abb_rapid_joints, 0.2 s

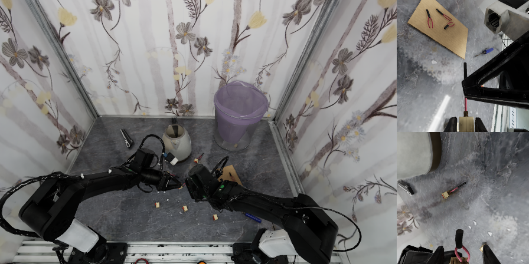R joints 51 78 41 -9 5 104, 241 -26 118, 50 49 -71, -62 -38 -69, 36. L joints -29 91 42 1 52 -9, 237 18 116, -5 -88 -47, -66 -32 68, 14. Camera -114 -52 864, 65 -2 -76, 0 -100 2
T_ROB_R: MoveAbsJ [50.6,78.1,41.3,-8.5,4.8,104.0], vmax, fine, tool0;
T_ROB_R: g_MoveTo 35.9;
T_ROB_L: MoveAbsJ [-28.5,91.2,42.1,1.1,52.5,-9.2], vmax, fine, tool0;
T_ROB_L: g_MoveTo 14.3;

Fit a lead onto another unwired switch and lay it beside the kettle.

T_ROB_R: MoveAbsJ [49.5,78.0,41.0,-9.1,6.4,103.7], vmax, fine, tool0;
T_ROB_R: g_MoveTo 36.5;
T_ROB_L: MoveAbsJ [-28.6,91.2,42.3,-0.8,52.3,-9.2], vmax, fine, tool0;
T_ROB_L: g_MoveTo 0.0;
